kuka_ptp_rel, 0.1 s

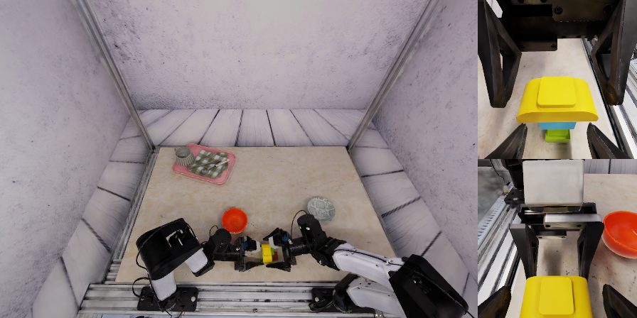R joints 35 70 16 10 -51 -36, 139 -53 92, -4 90 -44, 100 4 0, 86. L joints -50 102 14 65 33 13, 138 -19 60, 4 -94 -34, -100 -4 -2, 58. Camera -95 51 895, 65 1 -76, 1 -100 0

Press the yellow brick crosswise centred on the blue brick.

R: PTP_REL {A1 -0.72, A2 -1.62, A3 0.79, A4 -4.46, A5 -0.86, A6 -1.32}
R: GRIP(87.1)
L: PTP_REL {A1 0.88, A2 -0.50, A3 -0.89, A4 0.03, A5 1.16, A6 0.39}
L: GRIP(58.0)
